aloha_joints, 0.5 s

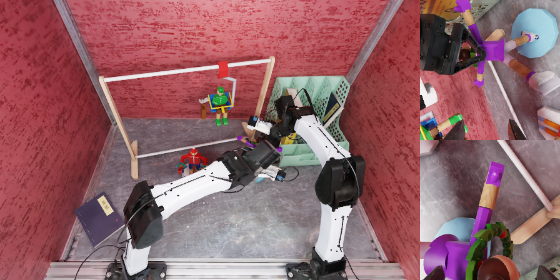R joints 11 120 113 -63 -21 -55, 464 -156 171, 26 39 -88, 92 -38 10, 77. L joints -59 109 102 -43 -30 65, 324 -83 245, 71 -24 -66, -59 29 -75, 40. Camera -119 73 890, 63 -1 -77, 0 -100 2
[-1.037, 1.894, 1.785, -0.748, -0.524, 1.138, 0.43, 0.192, 2.090, 1.969, -1.095, -0.359, -0.953, 0.84]

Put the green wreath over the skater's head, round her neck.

[-1.037, 1.894, 1.785, -0.748, -0.524, 1.138, 0.44, 0.189, 2.089, 1.979, -1.094, -0.370, -0.955, 0.84]
